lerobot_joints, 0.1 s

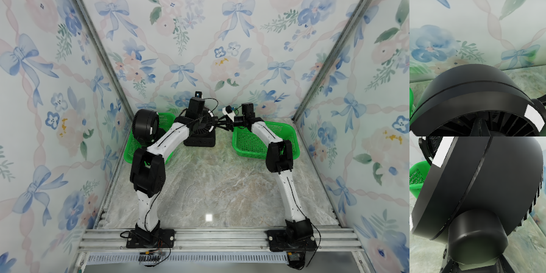R joints 14 154 138 -18 -66 -33, 572 -6 151, 10 97 -23, 100 -10 1, 35. L joints -25 114 102 -18 -15 -8, 550 101 259, 86 -12 -49, -14 -99 0, 0. Camera -114 76 882, 63 0 -78, 0 -100 0
{"right_j1.pos": 13.8, "right_j2.pos": 154.4, "right_j3.pos": 138.3, "right_j4.pos": -18.3, "right_j5.pos": -66.5, "right_j6.pos": -33.2, "right_grip.pos": 38, "left_j1.pos": -24.9, "left_j2.pos": 113.7, "left_j3.pos": 101.8, "left_j4.pos": -18.2, "left_j5.pos": -15.0, "left_j6.pos": -7.9, "left_grip.pos": 0}

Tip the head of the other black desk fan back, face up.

{"right_j1.pos": 13.8, "right_j2.pos": 154.3, "right_j3.pos": 137.9, "right_j4.pos": -17.6, "right_j5.pos": -66.6, "right_j6.pos": -32.8, "right_grip.pos": 0, "left_j1.pos": -22.1, "left_j2.pos": 122.1, "left_j3.pos": 111.8, "left_j4.pos": -23.4, "left_j5.pos": -11.3, "left_j6.pos": -5.9, "left_grip.pos": 0}
